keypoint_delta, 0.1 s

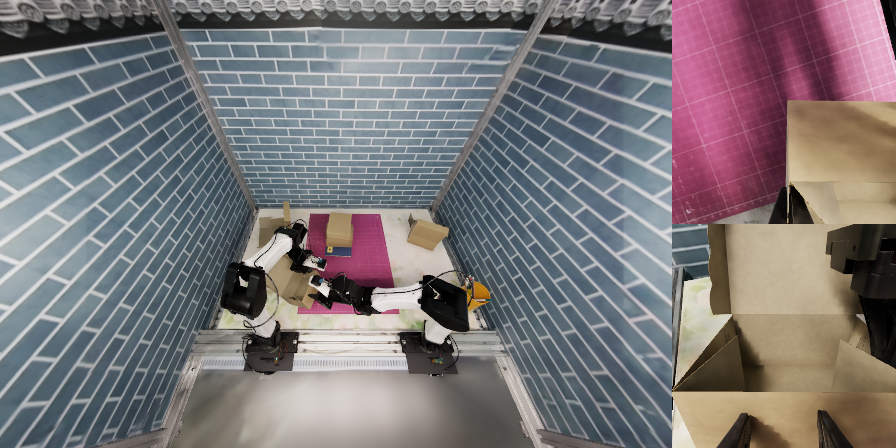R -86 768 288, -86 43 29, 32 -1 95, 41. L -110 779 382, 35 93 -12, -32 0 -95, 2. Camera 884, 1 76 64, 100 -1 0

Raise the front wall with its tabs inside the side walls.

R524494491504504507503505498 L500501501504498502501498494
